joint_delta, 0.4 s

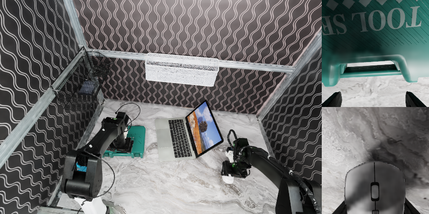R joints 4 96 59 -50 -5 2, 285 -272 32, 2 10 -99, 3 -99 -10, 58. L joints -2 100 76 -64 -1 -3, 322 298 88, 3 3 -100, 2 -100 -3, 77. Camera -60 76 876, 67 5 -74, 11 -99 3

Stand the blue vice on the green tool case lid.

R453579602465534467494 L594456472460486675491
